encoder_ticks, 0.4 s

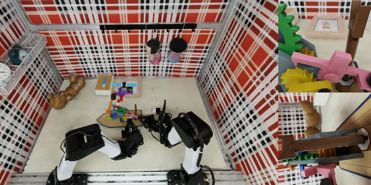R joints 25 105 21 71 -31 83, 319 -68 93, 55 81 -20, -11 -17 -98, 0. L joints -67 120 47 47 -68 -24, 300 -14 79, 98 4 -18, 4 -100 0, 13. Camera -133 -64 879, 64 0 -77, -1 -100 -1
2328,3248,2282,2856,1700,2987,0,1282,3415,2582,2586,1273,1775,13

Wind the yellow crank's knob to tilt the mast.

2328,3248,2282,2856,1700,2987,0,1288,3373,2561,2570,1281,1782,11
